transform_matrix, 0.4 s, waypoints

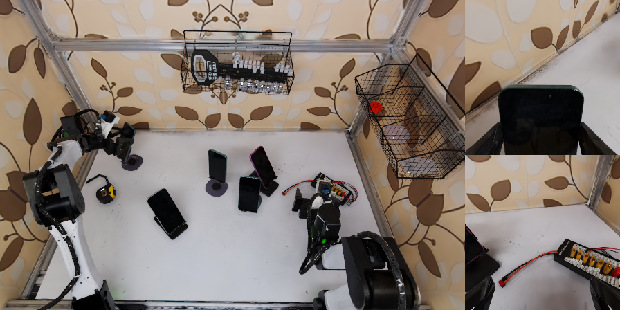R 356 -314 101, 97 -8 -23, -10 -99 -5, 93. L 579 367 138, 64 -63 -43, -71 -71 -2, 70. Camera -121 -51 883, 63 1 -77, 1 -100 0
right matrix: 0.225 -0.097 0.970 0.356 -0.067 -0.994 -0.084 -0.314 0.972 -0.046 -0.230 0.101; gripper: 0.093
left matrix: 0.295 -0.707 0.643 0.579 -0.319 -0.707 -0.631 0.367 0.901 -0.019 -0.434 0.138; gripper: 0.070

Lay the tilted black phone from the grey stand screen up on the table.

right matrix: 0.224 -0.097 0.970 0.356 -0.067 -0.994 -0.084 -0.314 0.972 -0.046 -0.230 0.101
left matrix: 0.394 -0.722 0.569 0.554 -0.452 -0.691 -0.564 0.344 0.800 -0.035 -0.599 0.184; gripper: 0.058
